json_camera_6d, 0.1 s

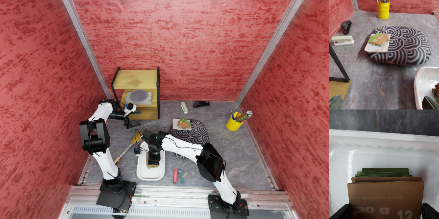R -79 294 817, -26 64 72, -7 -76 65, 76. L -162 56 847, 93 16 33, 9 76 -64, 87. Camera 883, -1 -65 -76
{"right": {"position": [-0.079, 0.294, 0.817], "rotation": [-0.962, -0.124, -0.243, -0.068, -0.755, 0.652], "gripper": 0.076}, "left": {"position": [-0.162, 0.056, 0.847], "rotation": [0.354, -0.627, -0.694, 0.092, 0.762, -0.641], "gripper": 0.087}}

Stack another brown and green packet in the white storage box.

{"right": {"position": [-0.080, 0.294, 0.817], "rotation": [-0.961, -0.122, -0.246, -0.071, -0.754, 0.653], "gripper": 0.065}, "left": {"position": [-0.162, 0.055, 0.846], "rotation": [0.353, -0.626, -0.695, 0.092, 0.763, -0.640], "gripper": 0.087}}
